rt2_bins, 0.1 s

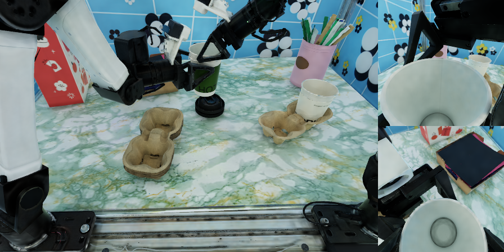R 374 -27 196, 22 72 -66, 95 -32 -4, 93. L 371 -14 160, 37 -93 -2, -93 -37 2, 82. Camera -183 27 427, 75 0 -66, -2 -100 -1

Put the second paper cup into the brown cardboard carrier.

0 128 128 128 128 128 128 0 128 128 128 128 128 128 44
